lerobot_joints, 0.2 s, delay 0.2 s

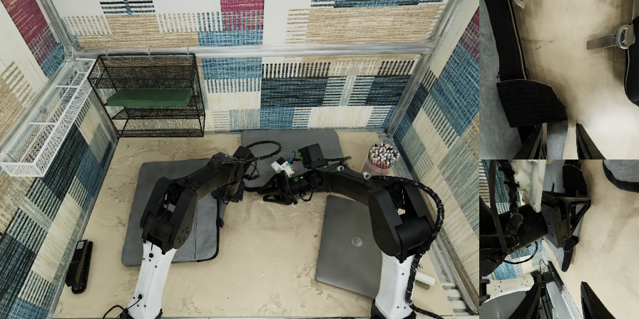R joints 19 112 74 -19 -61 36, 365 -24 118, -4 91 -41, 0 -41 -91, 40. L joints -31 129 102 -54 -14 -21, 423 102 22, 24 15 -96, -12 -98 -18, 36. Camera -124 40 876, 64 1 -77, -1 -100 -3
{"right_j1.pos": 19.1, "right_j2.pos": 112.2, "right_j3.pos": 74.4, "right_j4.pos": -19.4, "right_j5.pos": -60.6, "right_j6.pos": 36.3, "right_grip.pos": 44, "left_j1.pos": -30.8, "left_j2.pos": 129.2, "left_j3.pos": 101.6, "left_j4.pos": -53.9, "left_j5.pos": -14.4, "left_j6.pos": -21.5, "left_grip.pos": 39}

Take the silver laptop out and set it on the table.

{"right_j1.pos": 19.1, "right_j2.pos": 112.2, "right_j3.pos": 74.4, "right_j4.pos": -19.4, "right_j5.pos": -60.6, "right_j6.pos": 36.3, "right_grip.pos": 44, "left_j1.pos": -30.8, "left_j2.pos": 128.9, "left_j3.pos": 100.8, "left_j4.pos": -53.2, "left_j5.pos": -14.4, "left_j6.pos": -21.1, "left_grip.pos": 0}
